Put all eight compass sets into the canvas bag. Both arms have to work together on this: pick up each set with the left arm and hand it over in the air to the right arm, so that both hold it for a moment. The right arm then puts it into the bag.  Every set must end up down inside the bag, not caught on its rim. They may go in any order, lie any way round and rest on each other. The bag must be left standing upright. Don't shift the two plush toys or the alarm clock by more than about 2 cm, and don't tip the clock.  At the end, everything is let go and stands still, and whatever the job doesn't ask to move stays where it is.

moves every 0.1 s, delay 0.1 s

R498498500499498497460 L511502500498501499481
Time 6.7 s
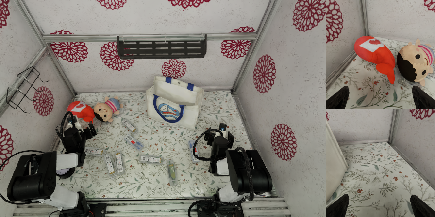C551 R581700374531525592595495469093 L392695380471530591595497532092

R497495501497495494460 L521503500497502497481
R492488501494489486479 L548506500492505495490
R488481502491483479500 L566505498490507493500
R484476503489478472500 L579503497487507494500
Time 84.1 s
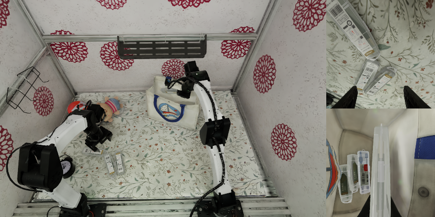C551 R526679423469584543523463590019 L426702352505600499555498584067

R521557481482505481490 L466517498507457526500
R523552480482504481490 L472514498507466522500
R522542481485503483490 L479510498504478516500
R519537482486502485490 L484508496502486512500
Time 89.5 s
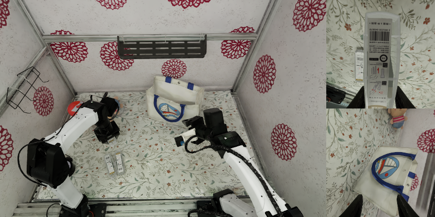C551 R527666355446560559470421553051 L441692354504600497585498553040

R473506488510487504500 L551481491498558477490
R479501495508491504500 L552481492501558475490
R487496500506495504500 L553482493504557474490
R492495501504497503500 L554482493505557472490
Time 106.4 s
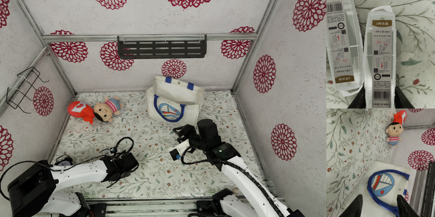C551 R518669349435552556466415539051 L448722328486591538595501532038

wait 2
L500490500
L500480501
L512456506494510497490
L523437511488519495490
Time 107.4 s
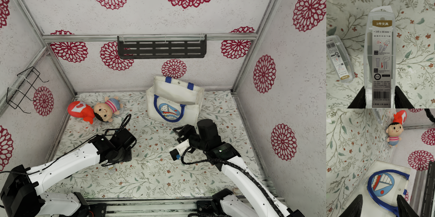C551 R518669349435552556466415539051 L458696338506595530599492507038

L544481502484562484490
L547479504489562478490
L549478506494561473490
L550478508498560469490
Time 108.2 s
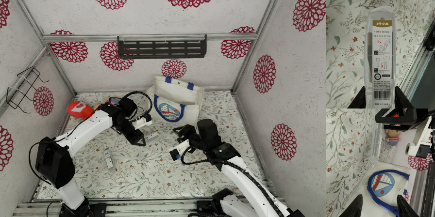C551 R518669349435552556466415539051 L480685349551585486548459422038

L530482500506529471490
L522484498504520477490
L516487497502513484490
L513489498500508488490
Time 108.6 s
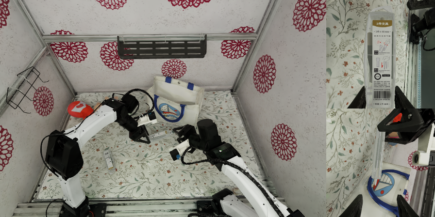C551 R518669349435552556466415539051 L487682350563574476516458411038

L511492499499505490490
L510494499498504492490
L509495499497503492490
L509495499497503492490
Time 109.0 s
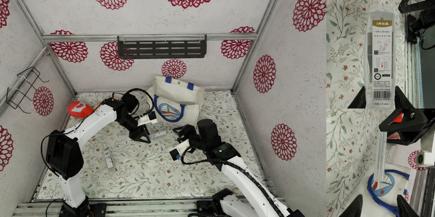C551 R518669349435552556466415539051 L488681350564572475512459410038

L508496499498502493490
L506496499499502495490
L505496500500501496490
L503497501
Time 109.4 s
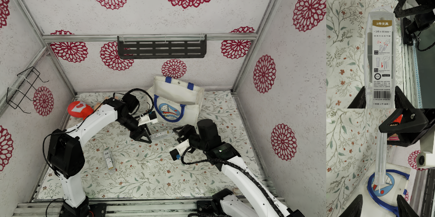C551 R518669349435552556466415539051 L489680350567568472508456411038

L502499501
hold
hold
hold
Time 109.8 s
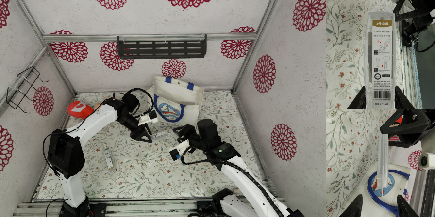C551 R518669350435552556466415539051 L490680350569567472507456410038

hold
R492505505
R484509510
R478514518
R476513524
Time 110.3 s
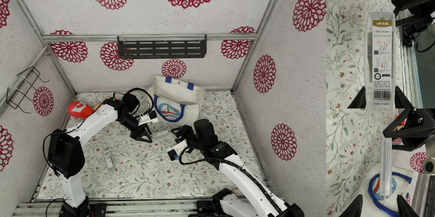C551 R514672350435554554463416540051 L490680350569567472507456410038

R480507523503503502500
R484501520504503503500
R491494514504502504500
R496492510503502504500
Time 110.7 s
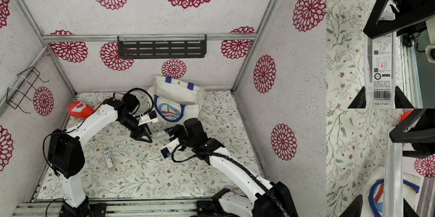C551 R508678355436556553462417541051 L490680350569567472507456410038

R498492506502502503460
R499493504502502503460
R500494503501501502479
R501499501499501500493
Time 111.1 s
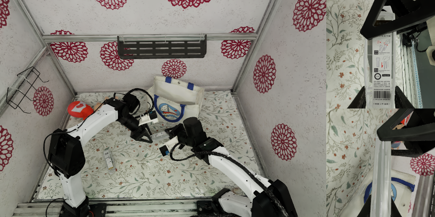C551 R507676357435552556465415539019 L490680350569567472506456410038

R501499501500501500493
R501499500500500500493
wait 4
L499499500500500501530
L499499500500500501530
L499499501500500501527
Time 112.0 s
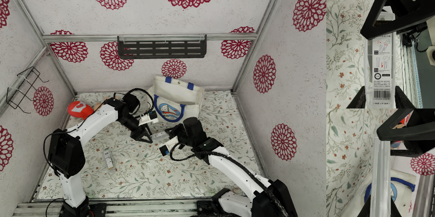C551 R507677357435553555465415540019 L490680350569567472506456410053

R499495502 L498502498
R498494503 L498504497
R498494503 L499504497
R498494503 L499503498
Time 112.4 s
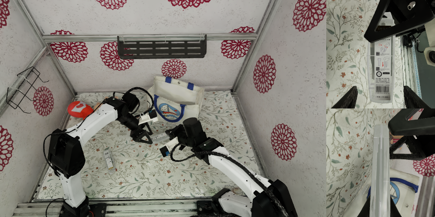C551 R508678356436554554464416541019 L490679350569567473507457410067

R498494503 L491498500
R498495502 L483492503
R500489508499503503490 L457489501493490504500
R503482515496505504490 L436487497487481507500
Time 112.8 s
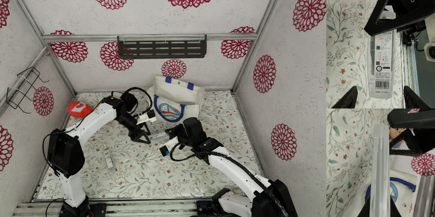C551 R507677357435553555465415539019 L486678351568568473509455411067

R508464534490510507490 L427495487483470516500
R512454547484514510490 L430500479483464523500
R515451555478517513490 L444510475486461529500
R517458554473518515490 L452520477488459533500
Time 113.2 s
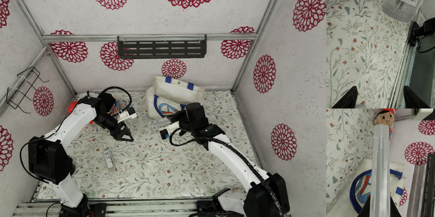C551 R510661371438549561476414545019 L464677350564575483543447426067

R518474552469518514490 L457530483491455535500
R518487550467518514490 L460535488495452535500
R518506548466517512490 L465537491500449533500
R519518547465518511490 L466537493505447532500
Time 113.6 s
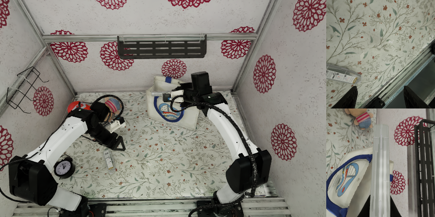C551 R516644395443551564499422562019 L451686340539592494583462458067

R519537545465518508490 L467537496512445529500
R518551542464518506490 L468537498518444527500
R514570532464517501490 L469536500524445522500
R512582524465517498490 L471532502528447518500
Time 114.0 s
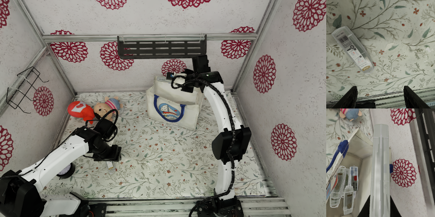C551 R521649415450562560518440578019 L442700332507599510600493500067

R509586510467515494490 L476523507528456512500
R508583501471513492490 L481514511526465508500
R506574493474511490490 L488503514521476504500
R505566488477509489490 L493498513515485502500
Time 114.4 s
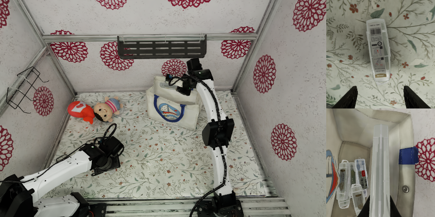C551 R524672423460578548527460588019 L436709330485595527593504537067

R503561485479507488490 L496496510511492501500
R505563480479506488490 L496497507507495501500
R509559479480506487490 L496498504505498502500
R511555480481506488490 L497499503504499502500
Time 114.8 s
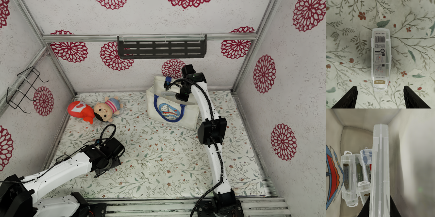C551 R525687422471588537529471591019 L435708332482593532589501545067

R511545483485505489490 L497499502504499502500
R509539484486504491490 L498499501
R506528485489502493490
R502521487491501495490
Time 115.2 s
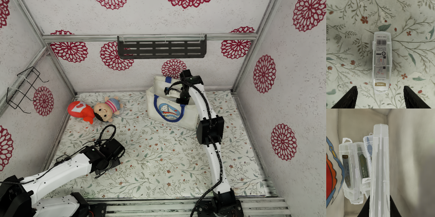C551 R528697420480593530531477592019 L434708332480591536589501546067

R501518487492501496490
R500515488493501497490
R499515488493501497490
R499513488493501497490
